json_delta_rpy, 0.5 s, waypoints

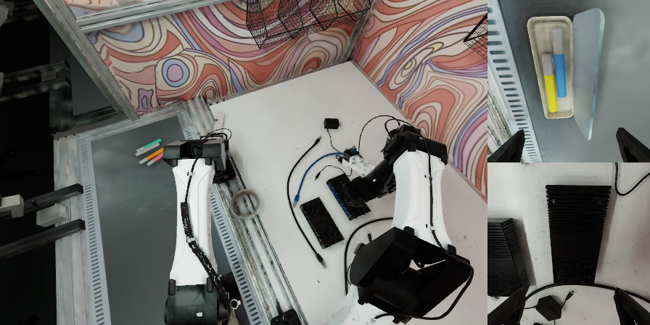R 332 -24 89, -1 -2 -100, 100 0 -1, 90. L -151 -100 84, -6 2 -100, -100 0 6, 91. Camera -62 -102 710, 18 44 -88, 92 -38 0

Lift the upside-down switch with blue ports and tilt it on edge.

{"right": {"position": {"x": 9.4, "y": 2.0, "z": -69.1}, "rotation": {"roll": 0.8, "pitch": -0.8, "yaw": -0.1}}, "left": {"position": {"x": -0.5, "y": 1.8, "z": -50.7}, "rotation": {"roll": -0.3, "pitch": 4.8, "yaw": 1.0}, "grip": 0.99}}
